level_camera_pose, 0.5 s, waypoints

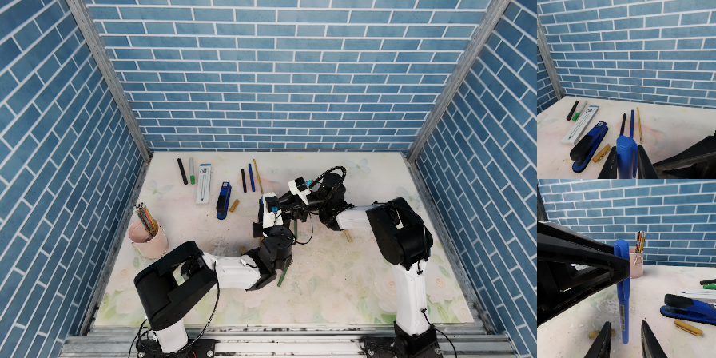R 31 723 486, -98 0 -19, -19 2 98, 25. L -3 674 468, -24 0 97, 97 3 24, 16. Camera 888, 1 77 64, 100 -1 0
R508681371402500481481502598025 L499668367476500597597503524016

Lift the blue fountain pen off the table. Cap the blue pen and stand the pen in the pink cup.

R531690373408537512522527594024 L466664359460515590592506540000
